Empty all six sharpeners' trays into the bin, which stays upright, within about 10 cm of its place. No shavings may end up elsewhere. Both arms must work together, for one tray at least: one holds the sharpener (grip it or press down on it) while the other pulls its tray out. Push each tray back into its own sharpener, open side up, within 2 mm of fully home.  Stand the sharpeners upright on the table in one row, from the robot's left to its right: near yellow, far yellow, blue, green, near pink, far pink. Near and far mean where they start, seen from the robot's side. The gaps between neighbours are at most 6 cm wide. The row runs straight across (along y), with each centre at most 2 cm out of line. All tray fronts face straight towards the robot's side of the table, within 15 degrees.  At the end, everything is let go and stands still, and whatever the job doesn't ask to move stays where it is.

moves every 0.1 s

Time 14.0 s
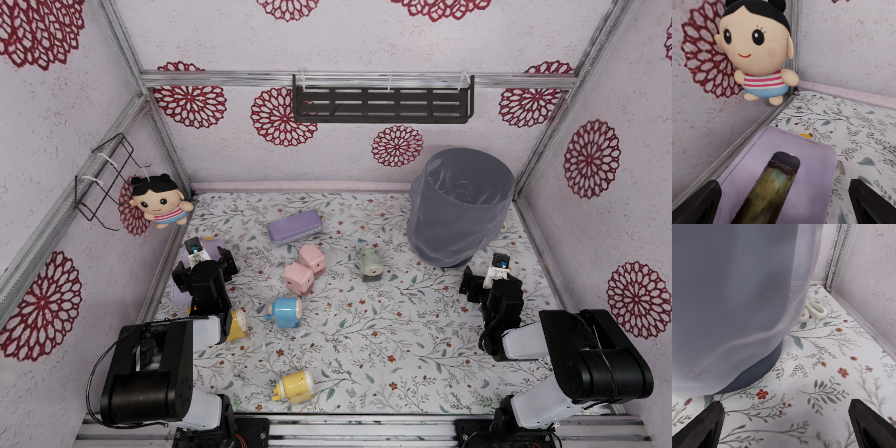C550 R600696379520532593598495481090 L411682383451523584587506549090

R491501496499498500482 L506506500495499497477
R482501491498496500482 L511511499489498494477
R470500486498493500490 L520509501486497491488
R464497483499491500500 L523500503486496490500
R470497485499493501500 L519496502489495491500
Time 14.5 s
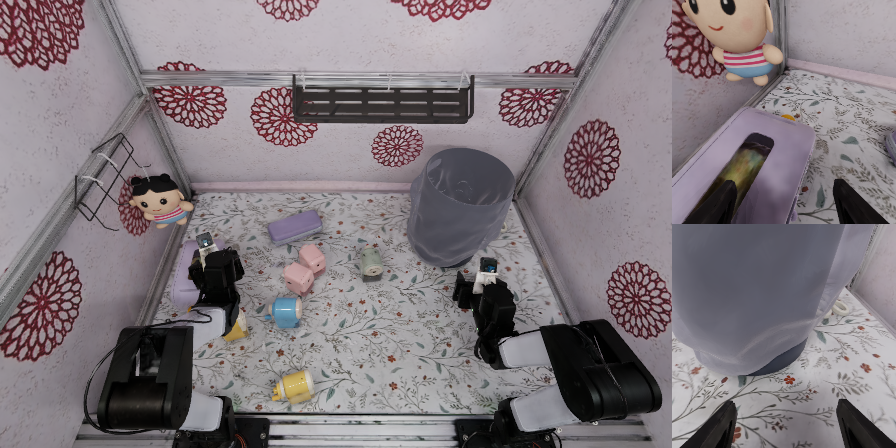C550 R589696375510534594599494492073 L419685385455538581588506547068

R470498484499494501500 L518499499487494491500
R469498483498494501500 L519502497486494491500
R464497481498493501500 L523499500485495490500
R477498486499496501500 L516499498489495493500
R477500487499497501500 L515503498488495493500
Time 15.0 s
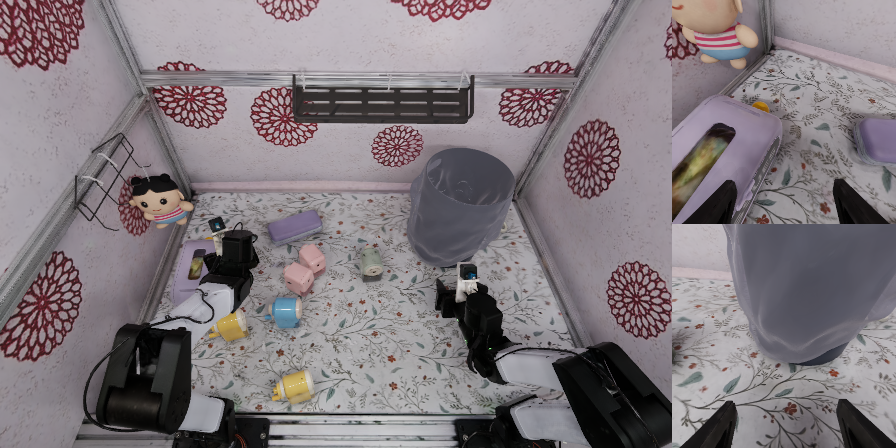C550 R575694369497534594600494506073 L428683388459553574588502547068

R474503486499496501500 L517507497486495493500
R465500483500493502500 L523503501485496492500
R475497487500495502500 L518498501489496493500
R477497488501496503500 L518500499489496493500
R474499488501496503500 L520504498487496492500
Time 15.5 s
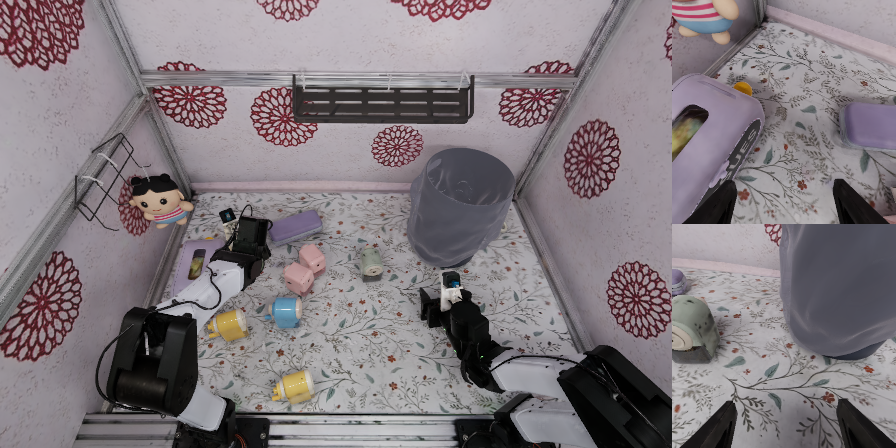C550 R562694364485535592598495517073 L437683390463566565587501549068

R464501485501493503500 L526504502486497491500
R473500489501495503500 L521502501488498492500
R474499491502496503500 L521503498488498492500
R471498491503495505500 L522504497486498491500
R462500489503492505500 L528504501485498490500
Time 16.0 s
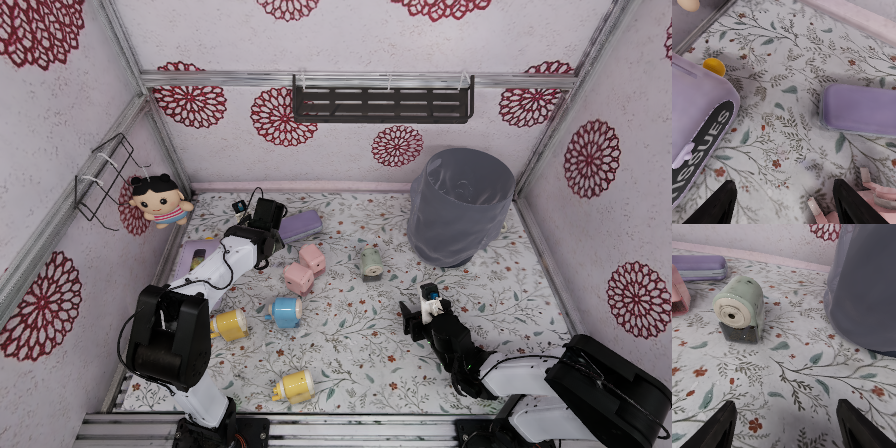C550 R548699357473538588595495531073 L446684394470578556587498550068

R470496493503494506500 L523503499488498492500
R470495495504495506500 L522505496487498493500
R466495494504494507500 L523506495486498492500
R459499491503492507500 L527505500485498491500
R467496494503494507500 L522505498487498493500
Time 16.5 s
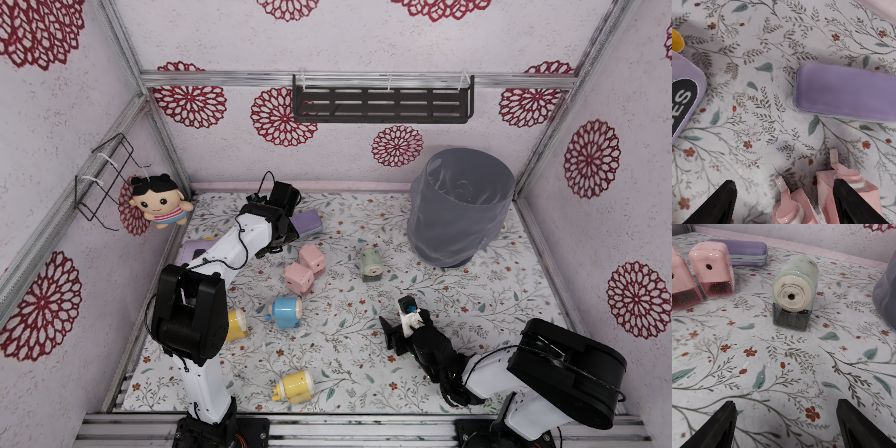C550 R535704352461540583590495544073 L456685398479587545586495550068

R468496495503495507500 L522506496486498493500
R465498493503494507500 L524507494484498492500
R460504490502492506500 L528506498483498491500
R471500494502495506500 L521506494486499493500
R473498495502496506500 L523508493485499493500
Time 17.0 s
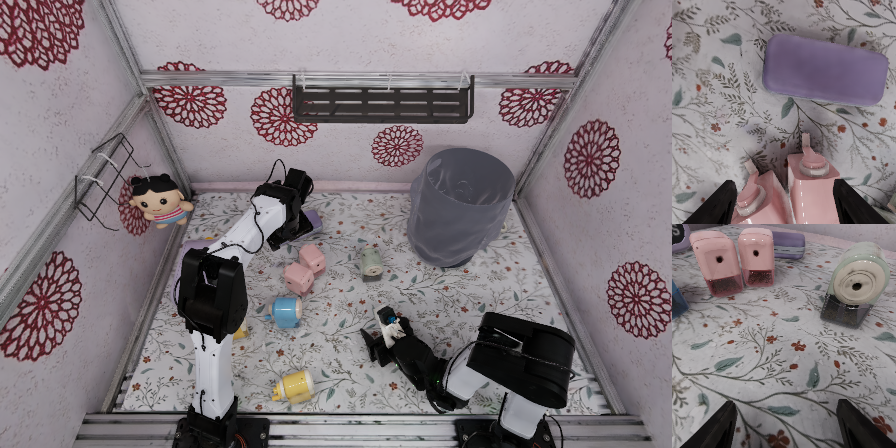C550 R524709347452540578584496554073 L466686401489594533585492552068

R474497495502496506500 L523508492484498493500
R472500493501495505500 L526507497484498493500
R478500495501496504500 L523508495485499493500
R484498497501498504500 L517508491486499495500
R487497498501498504500 L513506490488499496500
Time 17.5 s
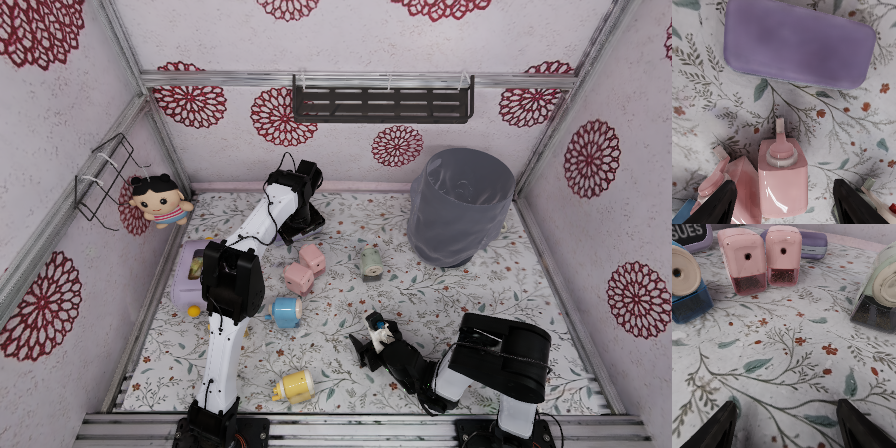C550 R517711345447540575581497559073 L475688404498598522584490553068

R489497499501499504500 L511505491489499497500
R491497500501499504500 L508504490491499499500
R492496500501499504500 L506504492492499500500
R493495500501500504500 L505504492493499500500
R493494500501500504500 L505504496495499500500
